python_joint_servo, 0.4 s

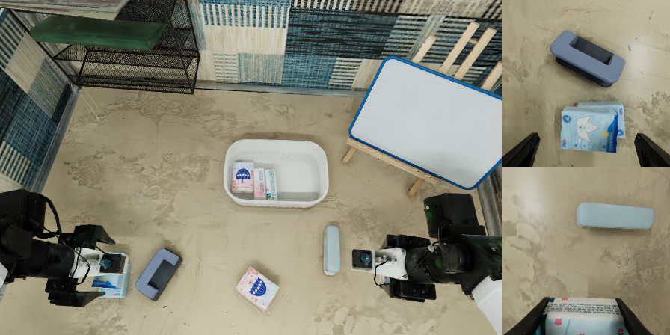R joints 3 82 60 -64 -14 -86, 252 -254 102, 6 25 -97, 100 -3 5, 63. L joints 17 77 54 -68 22 107, 214 303 98, 7 -37 -93, -100 -2 -7, 91. Camera 145 -3 762, 42 4 -91, 8 -100 -1
right.servo_j([0.050, 1.423, 1.054, -1.108, -0.251, -1.501])
right.gripper.move(0.063)
left.servo_j([0.292, 1.340, 0.941, -1.192, 0.388, 1.866])
left.gripper.move(0.091)

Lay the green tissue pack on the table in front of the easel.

right.servo_j([-0.102, 1.340, 0.842, -1.044, -0.266, -1.680])
right.gripper.move(0.022)
left.gripper.move(0.092)
